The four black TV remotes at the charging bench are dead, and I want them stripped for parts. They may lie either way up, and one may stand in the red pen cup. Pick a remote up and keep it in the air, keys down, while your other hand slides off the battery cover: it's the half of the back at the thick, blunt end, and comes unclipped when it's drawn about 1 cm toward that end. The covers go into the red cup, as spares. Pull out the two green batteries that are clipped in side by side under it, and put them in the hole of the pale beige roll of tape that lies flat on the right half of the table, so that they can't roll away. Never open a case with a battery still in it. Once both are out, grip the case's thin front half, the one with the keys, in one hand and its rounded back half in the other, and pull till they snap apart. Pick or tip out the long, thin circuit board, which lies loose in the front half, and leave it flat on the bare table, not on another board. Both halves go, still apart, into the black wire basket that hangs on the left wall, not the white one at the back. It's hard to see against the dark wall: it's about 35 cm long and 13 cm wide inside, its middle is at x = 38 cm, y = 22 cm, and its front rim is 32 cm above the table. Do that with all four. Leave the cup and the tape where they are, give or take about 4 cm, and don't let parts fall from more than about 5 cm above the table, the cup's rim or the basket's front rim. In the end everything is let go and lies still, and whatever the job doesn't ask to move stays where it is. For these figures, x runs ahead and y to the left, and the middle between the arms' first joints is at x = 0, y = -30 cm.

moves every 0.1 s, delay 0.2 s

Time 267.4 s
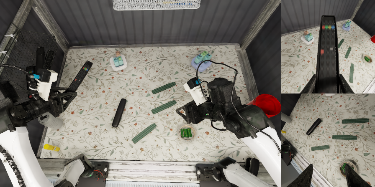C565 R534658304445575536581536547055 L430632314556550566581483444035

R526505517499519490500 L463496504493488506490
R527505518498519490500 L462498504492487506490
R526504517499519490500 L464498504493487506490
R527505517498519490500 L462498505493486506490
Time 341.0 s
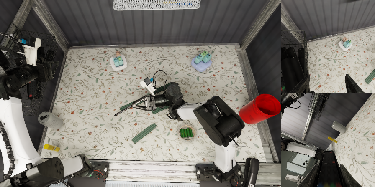C565 R481678316401498483490586550035 L408627343519556580596508472057

R503489480513495501490 L542516460496517492506
R503491479512495501490 L542515460496517491500
R503491479513495501490 L542516461496517491500
R503492479513495501490 L542516461496517491500
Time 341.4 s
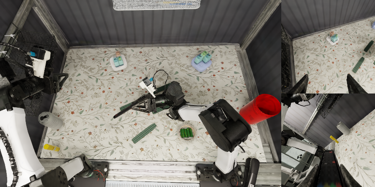C565 R482671312402497478483575564035 L417632333532559574591502459063

R503492480512495500490 L542517461495517491500
R503492480512495500490 L543517460495517491506
R502492481512495500490 L543517460495518490506
R502492482512495500490 L544518460495518490500
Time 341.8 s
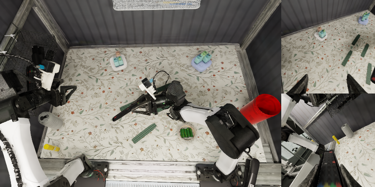C565 R482665307404497473477561576035 L426637323544559568586495448064

R501494484511495500490 L544518461495518489500
R501493487510496500490 L544518460495518489500
R500493488509496500490 L543517461495518489500
R500493490507497500490 L543516461495518488506
